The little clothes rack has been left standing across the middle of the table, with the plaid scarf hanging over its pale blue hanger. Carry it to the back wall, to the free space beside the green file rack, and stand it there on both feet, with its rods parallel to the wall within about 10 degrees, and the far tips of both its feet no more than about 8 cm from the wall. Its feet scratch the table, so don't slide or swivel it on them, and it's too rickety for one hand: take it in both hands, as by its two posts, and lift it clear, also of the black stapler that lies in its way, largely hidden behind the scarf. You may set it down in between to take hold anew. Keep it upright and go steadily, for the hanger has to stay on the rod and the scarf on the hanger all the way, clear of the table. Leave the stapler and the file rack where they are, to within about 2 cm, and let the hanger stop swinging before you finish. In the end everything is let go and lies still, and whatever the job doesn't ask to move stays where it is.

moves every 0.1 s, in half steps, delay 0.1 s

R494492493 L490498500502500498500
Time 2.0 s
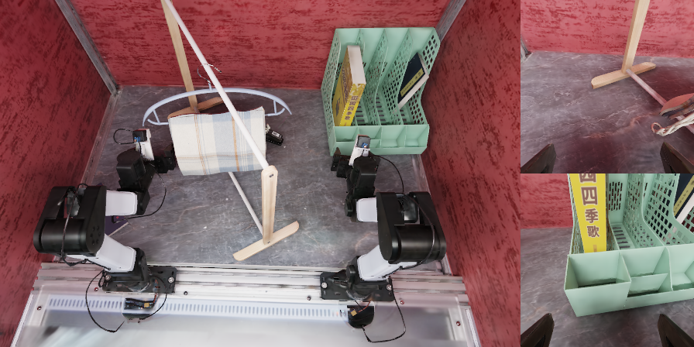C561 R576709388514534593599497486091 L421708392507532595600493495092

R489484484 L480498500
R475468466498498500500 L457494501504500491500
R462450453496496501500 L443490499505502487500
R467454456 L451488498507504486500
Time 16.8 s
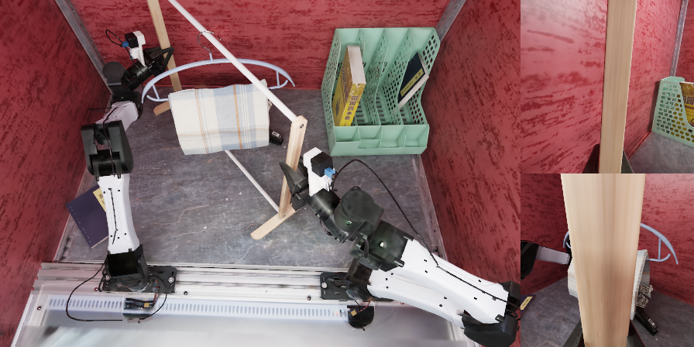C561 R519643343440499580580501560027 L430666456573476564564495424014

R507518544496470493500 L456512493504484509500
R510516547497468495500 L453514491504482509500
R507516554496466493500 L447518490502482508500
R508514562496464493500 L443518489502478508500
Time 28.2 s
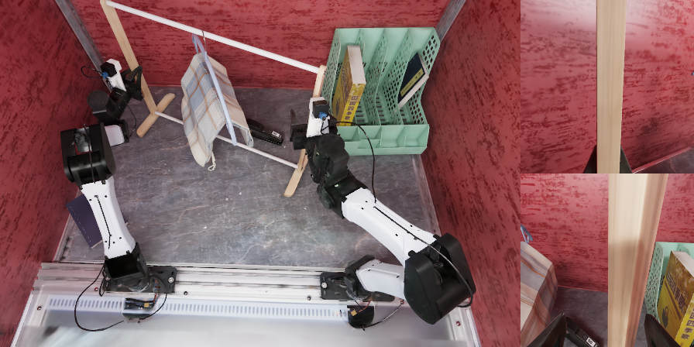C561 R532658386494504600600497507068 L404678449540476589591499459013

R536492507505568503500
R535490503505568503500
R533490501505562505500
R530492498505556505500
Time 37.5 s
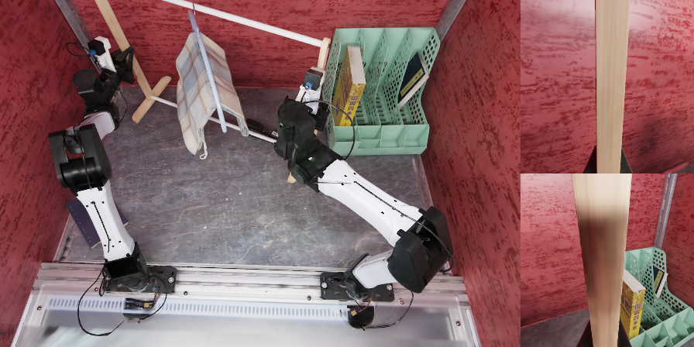C561 R536638387542502591591499458012 L403661450539477589591498460013

R504502507
R504500518500498498490 L496500501500496500490
R506502527500494498490 L494500501
R509502545500490498490 L492500502498492500490
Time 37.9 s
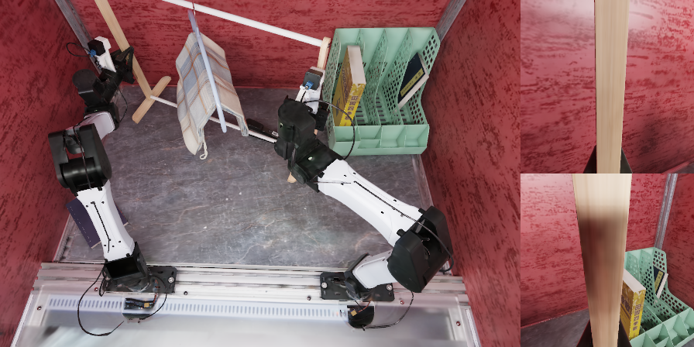C561 R536638389541502591591499459012 L403661450538477590592499460013

R513500554498488498490 L490498502498490500490
R514498569498486500490 L488496500498486500490
R516496576498484500490 L487490498500482500490
R517496584500482500490 L487484497500480500490
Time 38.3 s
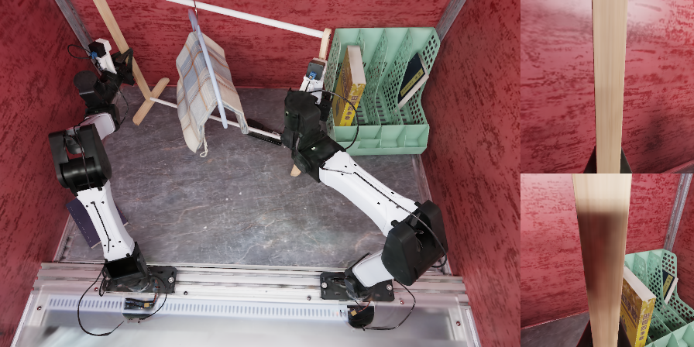C561 R538639400534503594594498466012 L401664450533480592594498466012

R520494588500480502490 L489476496502478502490
R516492568502484502490 L491470496504482501490
R514490569502484502490 L491468494504482501490
R513488575502484502490 L491468494504482501490
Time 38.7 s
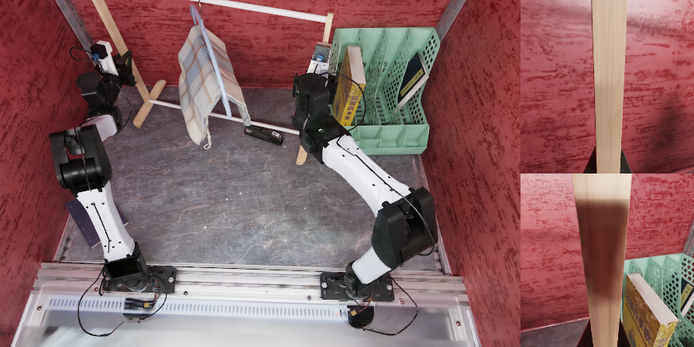C561 R541640412526505596597498474012 L400665450525482595597498474012

R511486573502482502490 L490466492504482501490
R510486578502482502490 L492466491506480501490
R512486579504482501490 L496464491506480501490
R510484569504484501490 L496462491506482501490
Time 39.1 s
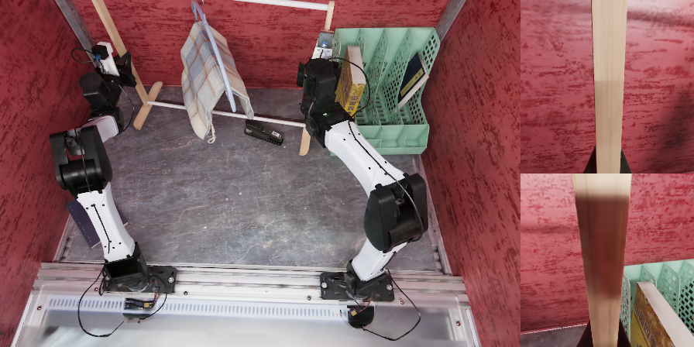C561 R542641423519507598598497482012 L398666450518484597598498482012

R508482572507482503490 L496458491509480502490
R507478574507482503490 L498456488509480502490
R505474576507482503490 L498452488511480502490
R504472571509482502490 L498452488511480502490
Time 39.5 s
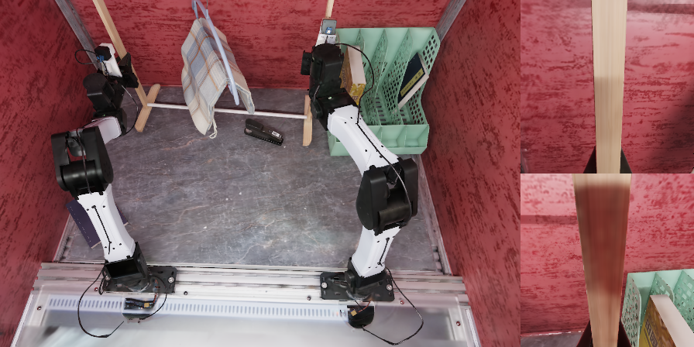C561 R544643437509510599600498491012 L398668450509487599600499491012

R503470555509486502490 L500450490513484502490
R503468544511488502490 L500448490513486502490
R500470531511490502490 L500452490515488501490
R500474520513492502490 L500454488515490503490
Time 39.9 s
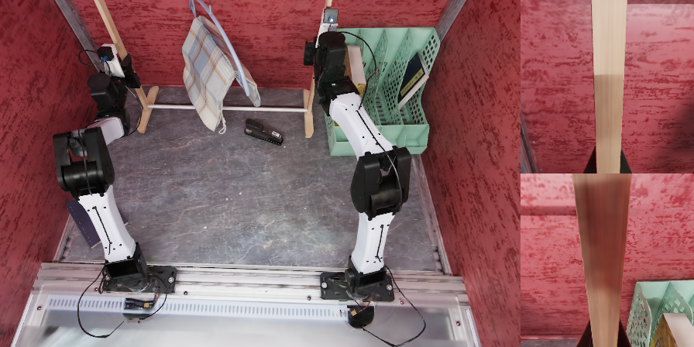C561 R545645444505512599600498495012 L398669450504488599600499496012

R498488511513494502490 L498468488517492503490
R497498505513494503490 L498478488517492503490
R496508503515496503490 L496486491519494502490
R496512503515496503490 L496490493519494502490
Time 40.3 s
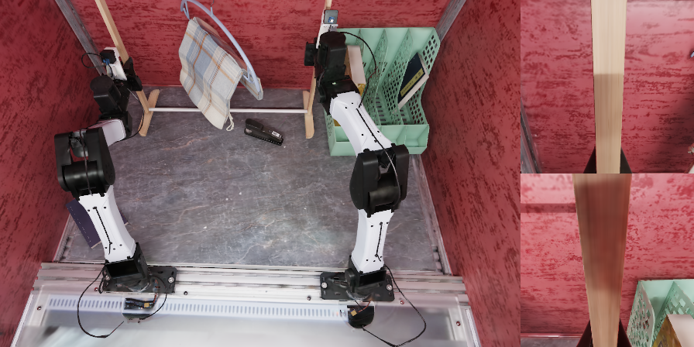C561 R545650445503514599600499497012 L398672448503490599600500497012

R496506501516496501490 L497490496521496502490
R496494501516498501490 L498486498520496500490
R498492500516498499490 L498490500520496498490
R498492500514500499490 L498492500518498498490
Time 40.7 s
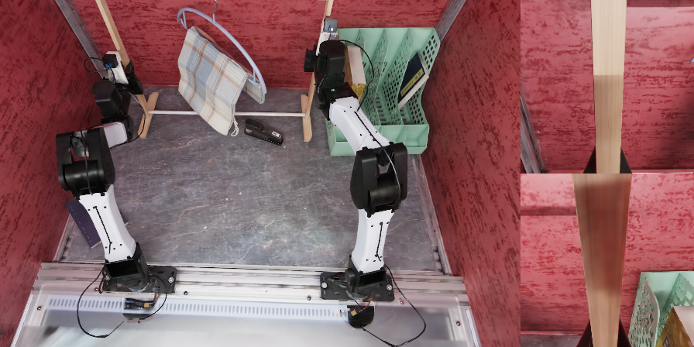C561 R545653446502513599600500497012 L398674448502489599600501498012

R500494500514500499490 L498496500518498498490
R500498500514500497490 L498500500518498496490
R500494500512500498490 L498496500516498497490
R500492500512500498490 L498496500516498497490
